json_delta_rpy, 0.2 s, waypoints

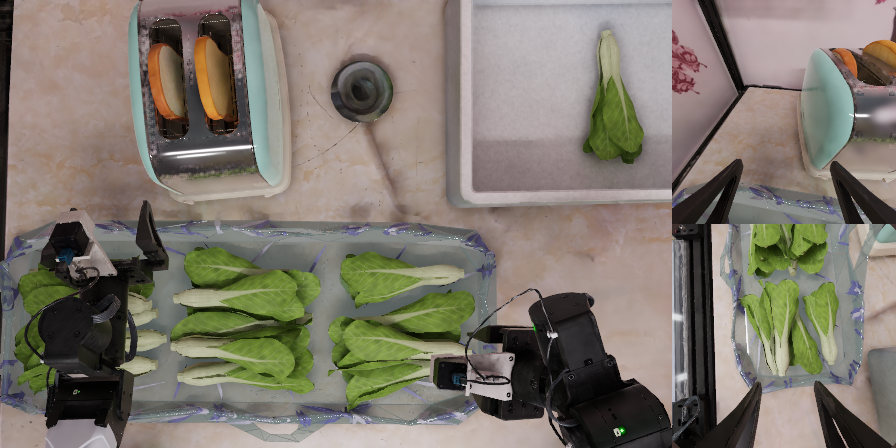R 228 -143 151, 4 48 -88, 100 -8 0, 56. L 410 328 145, 93 9 -36, 10 -99 2, 94. Camera 366 10 953, 4 3 -100, 0 -100 -3

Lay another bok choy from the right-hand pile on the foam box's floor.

{"right": {"position": {"x": -6.6, "y": -0.2, "z": -3.8}, "rotation": {"roll": 0.4, "pitch": 1.1, "yaw": 1.0}, "grip": 0.60}, "left": {"position": {"x": 0.0, "y": 0.0, "z": 0.2}}}
